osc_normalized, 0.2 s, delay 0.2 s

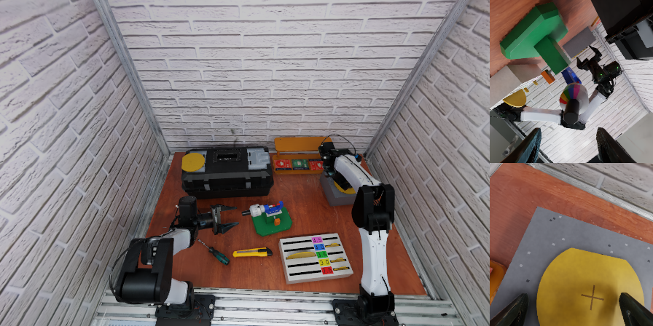R 505 -349 99, 19 -60 -77, -90 -42 10, 88. L 285 147 141, 30 -94 -18, 78 13 61, 54. Camera -91 82 894, 65 3 -76, 3 -100 -2

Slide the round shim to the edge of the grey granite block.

[-0.036, -0.014, -0.001, 0.002, -0.026, 0.002, -1.00, 0.000, 0.000, 0.000, 0.000, 0.000, 0.000, -0.23]
